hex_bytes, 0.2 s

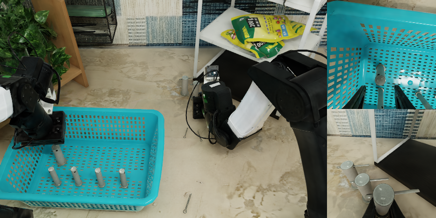R 114 673 703, -7 34 94, 100 1 7, 19. L -275 611 491, -2 94 33, 100 0 6, 45. Camera 713, -1 72 69, 100 2 0

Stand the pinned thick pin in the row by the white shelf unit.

7E98008008127EE7F1FFF8008008008008017F9830
